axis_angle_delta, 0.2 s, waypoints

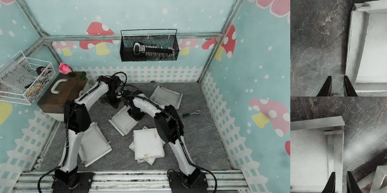R 343 -23 52, 0 0 -100, -65 -76 0, 18. L 434 136 72, -1 1 -100, -64 -77 0, 17. Camera -53 -79 796, 62 0 -78, 0 -100 0

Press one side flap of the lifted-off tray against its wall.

right position: -0.2 0.0 -0.5; rotation: -0.40 0.91 -0.08 0.4; gripper: 1.7
left gripper: 1.7
